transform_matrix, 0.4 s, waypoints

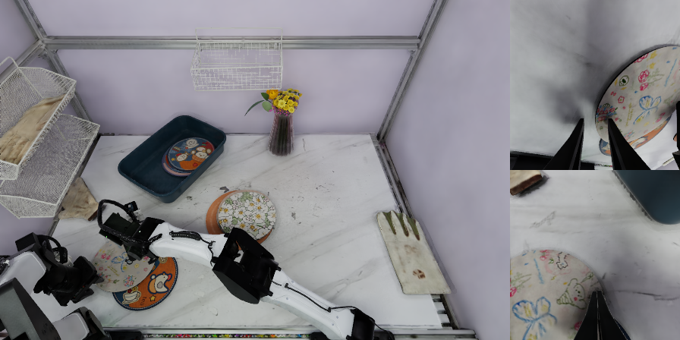R 276 253 19, 47 29 -83, 50 -87 -2, 0. L 147 363 17, 21 -17 -96, 74 -61 27, 30. Camera -129 -74 824, 64 1 -76, 0 -100 0
right matrix: 0.728 0.496 0.472 0.276 0.403 -0.868 0.291 0.253 0.555 -0.022 -0.832 0.019; gripper: 0.000
left matrix: 0.634 0.744 0.211 0.147 0.773 -0.611 -0.170 0.363 0.002 0.271 -0.963 0.017; gripper: 0.030

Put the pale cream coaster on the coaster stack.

right matrix: 0.734 0.489 0.472 0.276 0.402 -0.872 0.279 0.250 0.548 -0.015 -0.836 0.013
left matrix: 0.643 0.736 0.213 0.146 0.766 -0.614 -0.191 0.358 -0.010 0.286 -0.958 0.015
